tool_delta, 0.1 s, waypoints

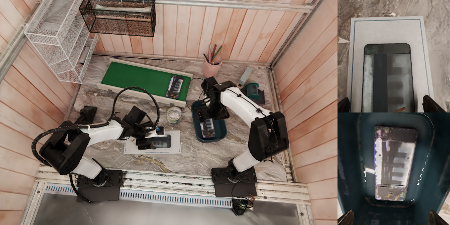R 203 844 403, 1 100 -2, 98 0 18, 90. L -70 911 327, 58 81 0, -3 1 -100, 87. Camera 942, 0 89 46, 100 0 0

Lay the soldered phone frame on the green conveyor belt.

R499499500500500500501 L495498511501500499499
